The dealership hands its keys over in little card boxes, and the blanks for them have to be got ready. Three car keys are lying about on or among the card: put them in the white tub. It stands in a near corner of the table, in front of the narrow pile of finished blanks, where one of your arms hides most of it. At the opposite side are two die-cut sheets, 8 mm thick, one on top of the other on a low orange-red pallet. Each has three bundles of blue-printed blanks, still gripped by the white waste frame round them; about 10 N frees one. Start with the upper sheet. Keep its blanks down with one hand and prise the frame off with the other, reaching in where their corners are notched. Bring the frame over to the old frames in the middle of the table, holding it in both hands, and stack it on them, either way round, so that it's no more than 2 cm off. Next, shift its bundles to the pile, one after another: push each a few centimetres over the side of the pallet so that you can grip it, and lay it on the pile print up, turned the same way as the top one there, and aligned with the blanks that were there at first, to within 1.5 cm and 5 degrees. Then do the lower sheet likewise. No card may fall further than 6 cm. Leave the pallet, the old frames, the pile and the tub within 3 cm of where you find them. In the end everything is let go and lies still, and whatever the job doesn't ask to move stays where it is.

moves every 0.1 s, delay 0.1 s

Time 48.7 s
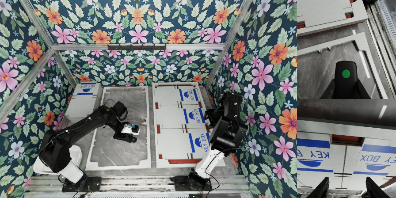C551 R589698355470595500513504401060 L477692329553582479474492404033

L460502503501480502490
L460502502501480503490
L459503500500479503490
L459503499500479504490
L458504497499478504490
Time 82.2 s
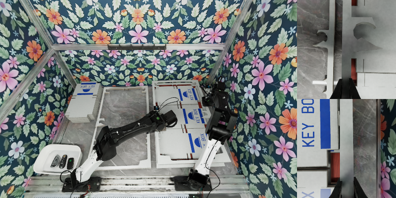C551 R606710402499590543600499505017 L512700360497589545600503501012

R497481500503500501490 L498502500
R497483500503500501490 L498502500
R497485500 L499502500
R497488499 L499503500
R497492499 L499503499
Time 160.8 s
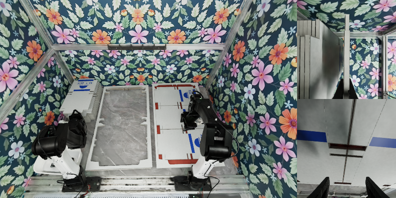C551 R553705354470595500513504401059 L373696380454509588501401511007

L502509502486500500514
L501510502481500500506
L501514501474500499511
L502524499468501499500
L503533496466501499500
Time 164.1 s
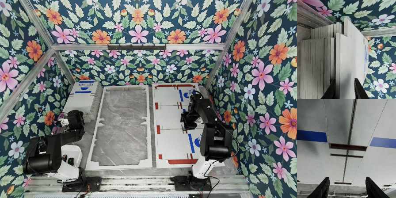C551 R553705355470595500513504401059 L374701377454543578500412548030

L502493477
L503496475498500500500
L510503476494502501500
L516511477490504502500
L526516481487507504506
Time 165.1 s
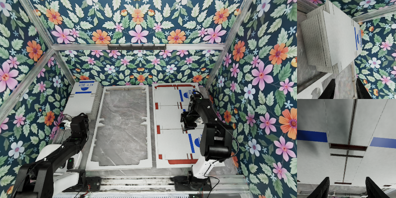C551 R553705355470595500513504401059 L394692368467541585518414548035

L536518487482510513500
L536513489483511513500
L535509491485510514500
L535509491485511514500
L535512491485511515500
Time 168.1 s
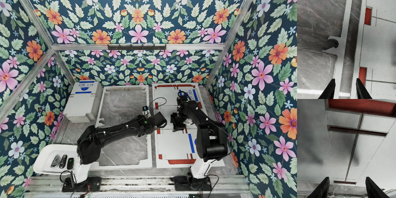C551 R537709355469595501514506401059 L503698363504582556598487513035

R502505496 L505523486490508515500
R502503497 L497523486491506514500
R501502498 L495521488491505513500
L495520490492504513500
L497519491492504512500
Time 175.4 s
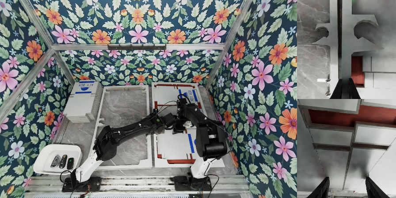C551 R537714354469595499513504401059 L510706359493590542600508499012

R501504501 L508501507503499496490
R501504501 L508501506503499496490
R501504501 L508501506503499496490
R500504501 L508500505503499496490
R500504501 L507499505503499497490
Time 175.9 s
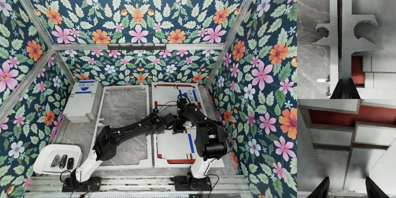C551 R537714354469595499513504401059 L510707359494590543600508499012

R500504501 L506498505503499497490
R501504501 L505498505502499497490
R501504501 L504498504502499498490
R501504501 L503499502
R501504501 L502500501
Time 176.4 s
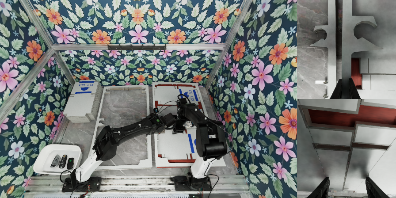C551 R537714354469595499513504401059 L511706360495589545600506499013

R501504501
R501504501
R503495501
R505485501
R507475504502498498500
R508465508503497498500
R507466516506491496460
R506471521508487495460
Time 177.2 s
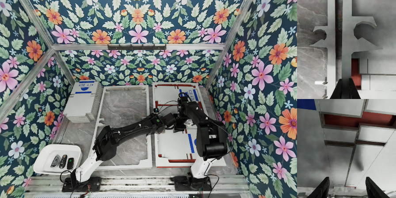C551 R539709357470595502514506401041 L511706360495589545600506499013

R505481525509483493468
R504489529510480491489
R503492532511478491495
R502491535513477491500
R501489538515476491500
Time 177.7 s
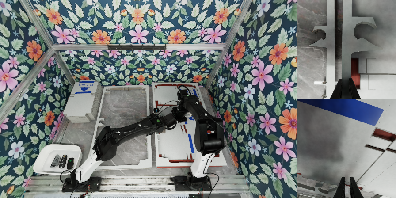C551 R541707368477597507535515407009 L512706360496589545600505499013

R500489540516476491500 L499502500
R500488541516476491500 L499502499
R500488543517475490500 L499502499
R500487543517475490500 L499503499
R499487544517475490500 L499503499
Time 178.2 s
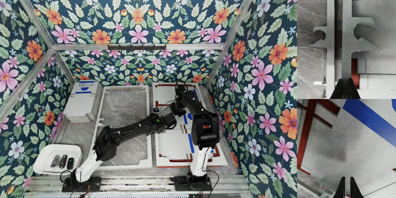C551 R542708379483597515557522421009 L512705360496589546600505499013

R499487544517476491500 L499503499
R499487545517476491500 L499503499
R498486545517476491500 L499503499
R498485546518476491500 L499503499
R498484547518475491500 L499503499
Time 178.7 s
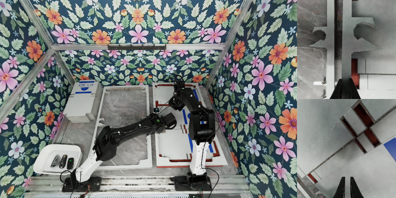C551 R544709394486595526580526446009 L512705360496589546600504499013

R499484547519475491500 L499503499
R499484548519476491500 L499503499
R499483548519476491500 L499502499
R499482549519476491500 L499502499
R500481549519476491500 L498502499
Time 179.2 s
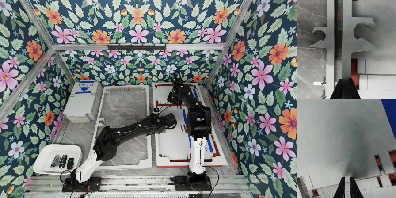C551 R543710409485592537594525476009 L512705360496589546600505500013

R501485545518478492500 L498502498
R500489542517480493500 L498502498
R499498532514484495500 L498502498
R497504526512488497500 L498502498
R496507519509492499500 L498502498
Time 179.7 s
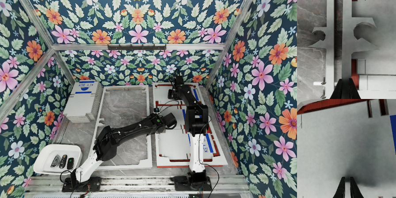C551 R545712420485588546598518497009 L512706360496589546600504500013

R496514513507494500500 L498502498
R496517508504496501500 L498501498
R496520505502497501500 L498502498
R497513505501497501500 L498500498
R497509504 L498499498
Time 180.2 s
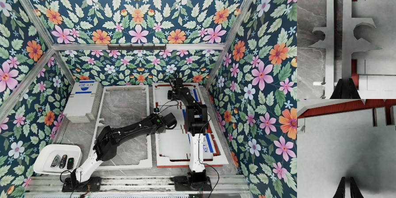C551 R545716423484585551599517502009 L512705361496589546600504500012

R497508503 L498497498
R497508502 L499496498
R497508502 L499496497
R498507501 L499496497
R500498500 L499497498
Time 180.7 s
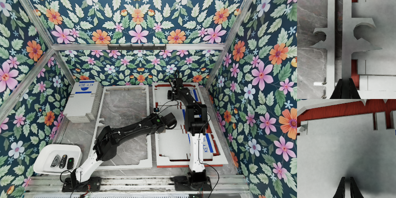C551 R545716424483584552598517503009 L512705361496588546600505500012

R502488499 L499497498
R507477498 L499497498
R511465497 L499498498
R521462493500500499527 L500499498
R528461493502500498527
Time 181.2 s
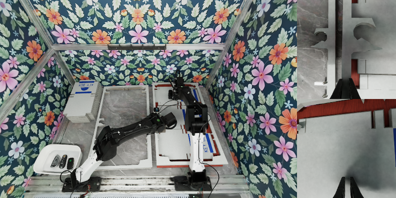C551 R547715423483586548598518503015 L512704360495589546600505500012

R534466488502500497515
R538464486503499497500 L500502499
R538462485505498496500 L501502498
R540461485505498496500 L501502498
R539461486506497496500 L501502499
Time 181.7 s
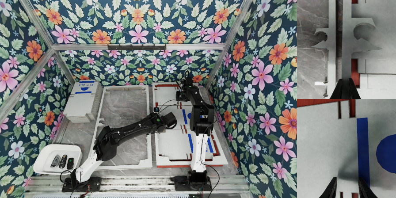C551 R564716417487589543599514501036 L511704360495589546600506499012

R538461487506497495500 L501502499
R537463486506497495500 L501502499
R536462486506497495500 L501502499
R536462486506496495500 L500502499
R537461487506496495500
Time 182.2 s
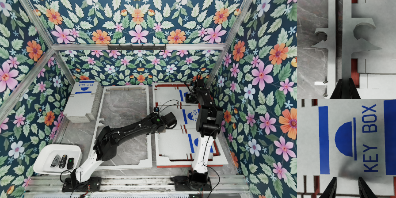C551 R581715411491591541600509501036 L512704360496589546600505499012

R538462487506496495500
R535463487506497495500
R523464490506497496500
R518464492506497496500
R515464493506496496500
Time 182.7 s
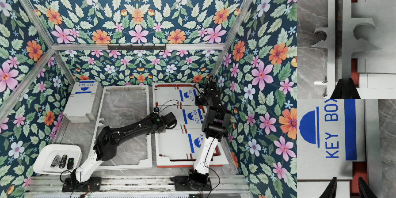C551 R595715406494591540600505502036 L512704360496589546600505499012

R515464494506497496500
R515463494506498497500
R516464494506499496500
R517465495506500496500 L498501500
R517465496506500495500 L497500500
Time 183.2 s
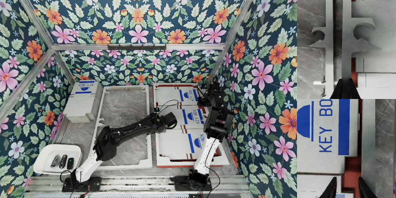C551 R599714404492591540600506506036 L513704360497589545600504498012

R518465496506501495500 L496500500
R520465496506502494500 L496500500
R523465496506502493500 L496500500
R523465497506503493500 L496500501
R522465498506503493500 L495500501
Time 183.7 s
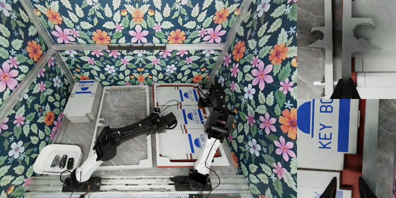C551 R599714402490591540599508508036 L513704360498589545600504498012

R521465499506503492500 L495500501
R521465500506504492500 L496500502
R521465500506504492500 L496500502
R521465500506504492500 L496500502
R520466501506504492500 L496499502
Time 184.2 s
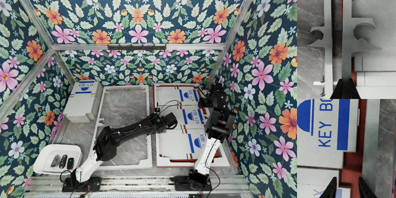C551 R600713401489591540599508509036 L513704359498589545600504497012

R517470503506503493500 L495500502
R510480504505502495500 L496499502
R491495506502498501500
R481506505500496504500 L503500499
R481508504499496504500 L503500499
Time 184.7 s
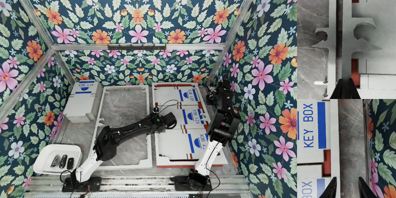C551 R610703401503589545600496502036 L511704360495589546600505500012

R486508502499497504500 L503500499
R492508500499498504500 L503500499
R496508499499499504500 L503500499
R498508498499500503500 L502500499
R499508498 L502500499
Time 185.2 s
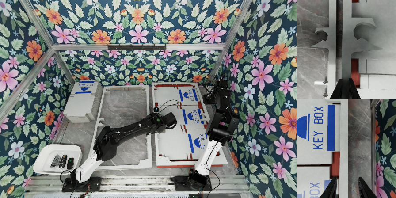C551 R606703403498589546600499505036 L511704360495589546600505500012

R500508498 L502500499
R500507499 L502500499
R501505499 L502500499
R501505500 L502500499
R501503500 L502500499
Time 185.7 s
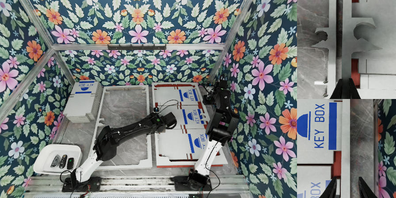C551 R605705402497589545600500506036 L511704360495589546600505500012

L502500499
L502500499
L502500499
L502500499
R500504500 L502500499
R499509500
R498515501
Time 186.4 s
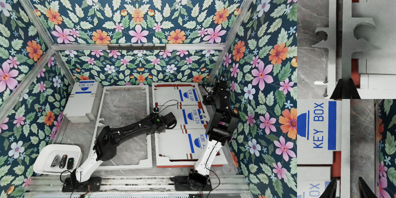C551 R606706402497589545600500505036 L511704360495589546600505500012

R498518502
R499519503
R500520504
R499518505
R499515505
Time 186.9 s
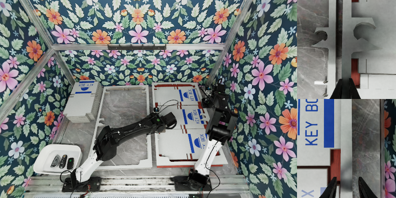C551 R605715401497590544600501505036 L511704360495589546600505500012

R499508505
R499503505
R499499504
R499499503
R499500502
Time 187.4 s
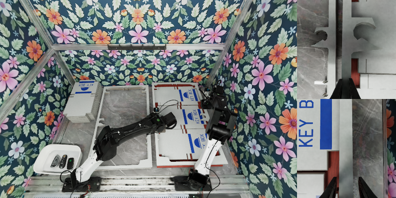C551 R605717402497589545600501505036 L511704360495589545600505500012

R498500501
R499500501499500499464
R500500501499500499464
R500500500499500500485
R500500500499500500484
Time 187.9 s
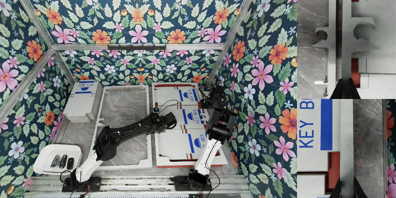C551 R605717402498589545600500505017 L511704360495589545600505500012

R500500500499500500484
R500496500 L501499500
R500492500
R500486500 L501498501
R500481500501500499490 L500497501
R500482500 L500498501
